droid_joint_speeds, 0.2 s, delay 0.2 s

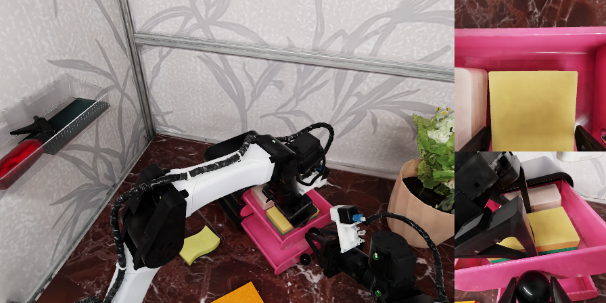R joints 29 83 28 35 -18 6, 323 -64 149, 63 71 -31, 69 -70 -20, 30. L joints -39 119 110 -60 1 4, 376 -3 155, 26 -24 -94, -69 -72 0, 76. Camera -110 29 760, 72 20 -66, 27 -96 0

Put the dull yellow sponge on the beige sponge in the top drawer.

[0.00, 0.00, 0.00, 0.00, 0.00, 0.00, 1.00, 0.00, -0.01, 0.47, -0.50, 0.00, 0.01, 0.17]
